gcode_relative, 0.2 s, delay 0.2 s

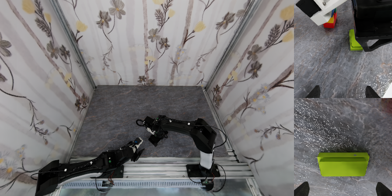R 190 -29 37, -5 -7 -100, 71 -70 1, 86. L 136 102 61, 58 -61 -54, -72 -69 0, 60. Camera -125 67 899, 63 -2 -77, -1 -100 1

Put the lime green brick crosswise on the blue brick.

T1 G91 G1 X-1.3 Y0.6 Z-0.2 A0.0 B0.1 C0.5 S87.0
T2 G91 G1 X0.0 Y0.0 Z0.0 A0.0 B0.0 C0.0 S60.4
